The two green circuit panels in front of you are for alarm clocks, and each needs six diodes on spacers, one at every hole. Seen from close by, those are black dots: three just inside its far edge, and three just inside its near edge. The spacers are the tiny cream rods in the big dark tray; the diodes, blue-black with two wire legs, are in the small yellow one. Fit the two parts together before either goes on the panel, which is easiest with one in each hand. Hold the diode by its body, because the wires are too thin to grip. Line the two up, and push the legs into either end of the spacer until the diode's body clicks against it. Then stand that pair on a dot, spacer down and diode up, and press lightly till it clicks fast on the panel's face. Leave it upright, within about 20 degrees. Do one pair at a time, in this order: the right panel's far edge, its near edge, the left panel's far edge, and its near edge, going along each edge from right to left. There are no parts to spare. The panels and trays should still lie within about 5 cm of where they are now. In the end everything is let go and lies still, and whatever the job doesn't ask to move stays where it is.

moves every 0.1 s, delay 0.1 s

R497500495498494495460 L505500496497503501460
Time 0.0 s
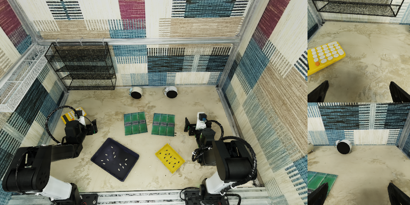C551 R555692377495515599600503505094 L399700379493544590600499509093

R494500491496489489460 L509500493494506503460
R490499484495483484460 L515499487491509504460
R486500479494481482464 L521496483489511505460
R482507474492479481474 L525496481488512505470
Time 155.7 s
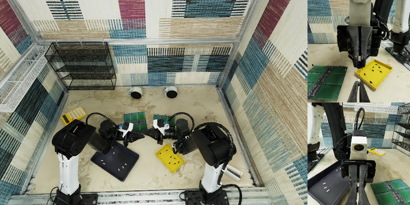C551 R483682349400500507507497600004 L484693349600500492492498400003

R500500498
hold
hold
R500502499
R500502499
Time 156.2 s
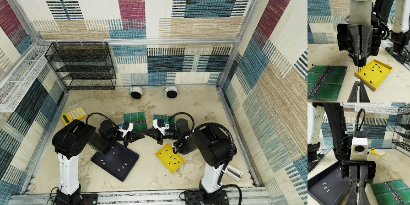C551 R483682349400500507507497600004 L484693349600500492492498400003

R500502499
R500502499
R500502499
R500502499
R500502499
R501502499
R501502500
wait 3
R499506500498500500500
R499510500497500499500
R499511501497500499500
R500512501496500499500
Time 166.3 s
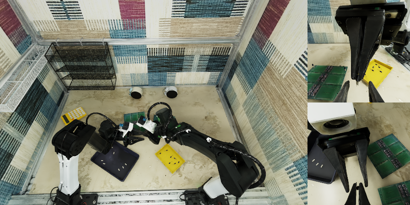C551 R484688350430566527535500594004 L484693350600500492492498400030

R530511513501517502500 L483500499
R530517518501519502500 L486499495503502505500
R527518521503519503500 L491498491506505510500
R525518521503518503500 L493498489507505513500
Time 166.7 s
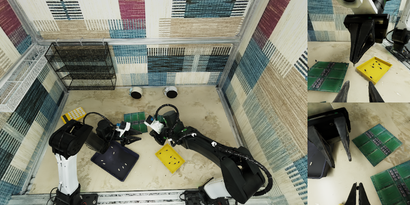C551 R495694354436567538551500586004 L480692350600504493493500400030

R525519522504519504500 L491506488506506516500
R523517523505519505500 L490516487503506518500
R522518522504518504500 L489519485501505518500
R515513518503513503500 L490519486499503514500
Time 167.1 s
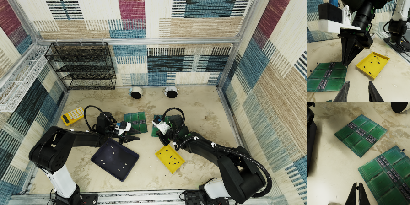C551 R503701359443565550565499576004 L479689348598518489487509401030

R511512515503511503500 L489516486500503514500
R510513512503510503500 L489512487502503513500
R511516509502510503500 L490506490504504513500
R510515508502510502500 L491503490505504511500
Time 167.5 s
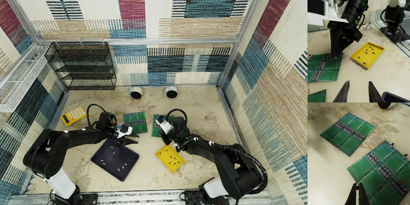C551 R507705362447564556572498569004 L476693344594531487483509402030

R507509507502508502500 L493504492503503509500
R504507505501505502500 L493505490502503509495
R502509503500504501500 L494503491503503509495
R503513500498503500500 L494500491504503510492
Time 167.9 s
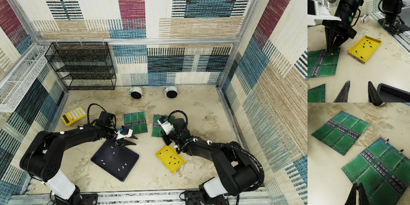C551 R508706364450563559575498566004 L474694342591540486481510402025

R503516498497502500500 L494499492505503510493
R502515498497502500500 L494500491504504510495
R502513498498502500500 L496501493502503507500
R502509498 L497501495500502504500
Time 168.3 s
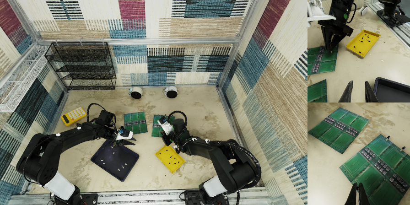C551 R508709363451565558575498566004 L473694341587548487477514404019

R502507498 L498500495
R502506499 L499498497
R502506498 L500497497
R501506499 L500497498
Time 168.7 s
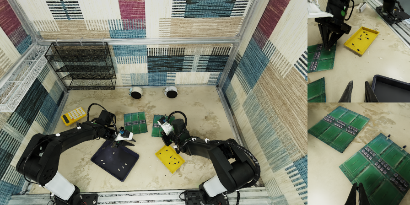C551 R509709363451565558576498566004 L472695340586550486477513404019

R501506499 L501497499
R500504500 L501497499
L501497500
hold
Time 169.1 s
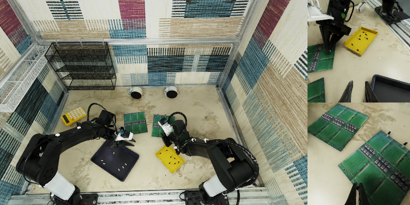C551 R509711363451565559577499564004 L472694340585550485476513404019

hold
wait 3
R501506497497499499500
R501510496496499498500
R501512495495499498500
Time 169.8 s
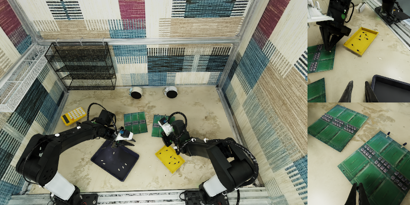C551 R509711363452565559577499564004 L472694340585550486476513404019

R500512495495499498500
R500511496496499499500
R500511497496499499500
R500510497496499499500
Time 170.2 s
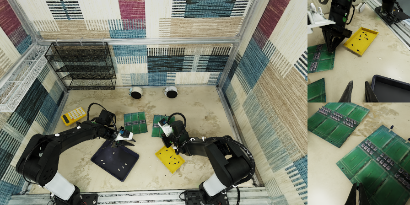C551 R509715363453568556577500564004 L472694340585550486476513404019

R500510496496499499500
R500507497497499499500
R500506497
R500506496497499499500
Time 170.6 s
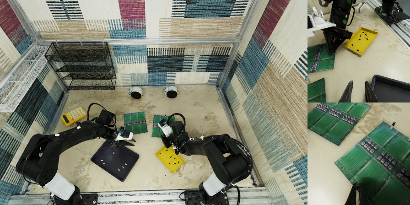C551 R509716363453568556577500564004 L472694340585550485476513404019

R500505496
R500506496497499499500
R500505497497499499500
R500505496497499499500
R500505496
R500505496
R500502498499500500515 L498501497503502505500
R500498500500500500515 L496502494505503510500
R500494501502500501510 L492502491507504515500
R498486504504500502500 L488503489509504518500
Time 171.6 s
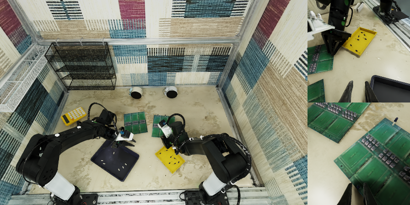C551 R510717362454570554577501564018 L473694339584552484473514405019

R497475506508500504500 L485505488509503520500
R496464508510500506500 L483507487509503521500
R496456509513500507500 L482510487509503522500
R496454508513500507500 L481512489509503523500
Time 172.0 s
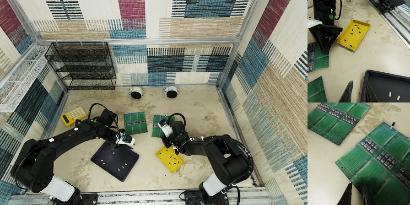C551 R509712363452566558577500564018 L471693334573567485465517408019

R500466499505497499500 L482513490509503523500
R504478489496495492500 L482514492509503523500
R509485478490493486500 L481515493510503522500
R513488470488491483500 L481515494510503522500
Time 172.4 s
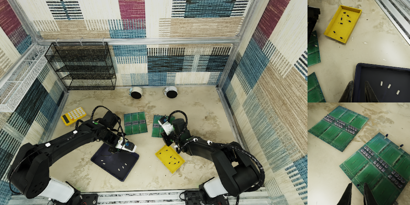C551 R510706362453569555575498566018 L468696330559580487457517411019

R517495462486491480500 L481516495511503522500
R519501458484490478500 L481516495511503522500
R521505458484490478500 L481517496511503522500
R522506459484491478500 L480518496511503522500
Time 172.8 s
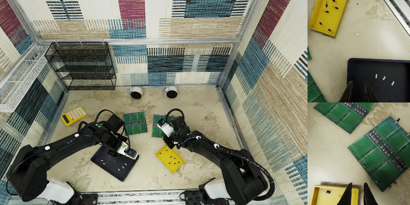C551 R514707351463585538568497573018 L466700327544589491449517416019

R522507460485491478500 L480519496510502522500
R520506464486491479500 L479518496509501522500
R517504474490493484500 L480516498507500518500
R516505479492494486500 L480516498506499517500
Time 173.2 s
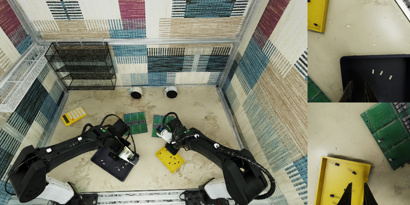C551 R518710341476594523562497579018 L465702325532595497442517420019

R513505482493495488500 L481516498505498516500
R510503485494495489500 L481517498505498515500
R508501488495495491500 L482516497503499514500
R507498491497496492500 L482516498503498513500
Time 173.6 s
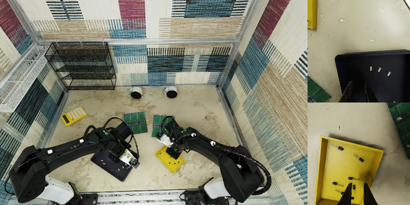C551 R521713334487598512558498581018 L464704325523597502440516422019

R506497493498496493500 L484515498503498513500
R505497494498496494500 L484514497502498512500
R505498494497496494500 L484514498502498512500
R505498494497496494500 L483514498502498512500
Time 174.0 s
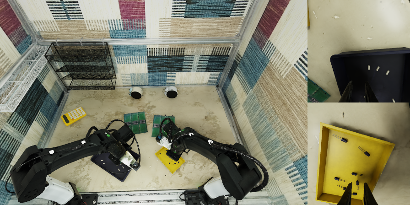C551 R523715331492599506556499583018 L463705324518598505438515423019

R504496496498496495500 L484513498502498511500
R503495498500497496500 L485512498501498510500
R502494500501498498500 L485512499501498509500
R501494501 L485511499500498508500
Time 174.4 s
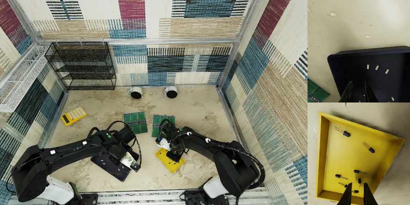C551 R524716330496600503554500584018 L463706324515599506437514424019

R501494502 L486511499500498508500
R501494502 L486511498500498508500
R501494502 L488509498500498507500
R500495501 L492505499500498504500
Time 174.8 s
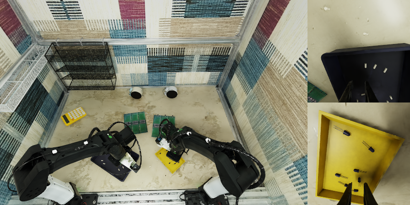C551 R524715330497600503554499584018 L460708323509599506437511423019

R500496500 L497501500
R500497500 L499500501
R499497501
R499498501
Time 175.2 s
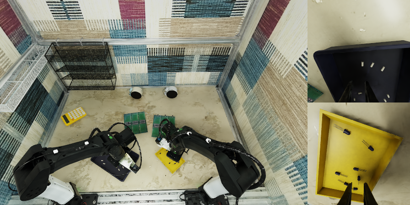C551 R524714330498600503553498585018 L459708324508599507438510422019

hold
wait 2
R501504500499501498495 L500509499498500503500
R502508500498502497495 L499516498496500505500
R502509500498502497495 L499516499496499505500
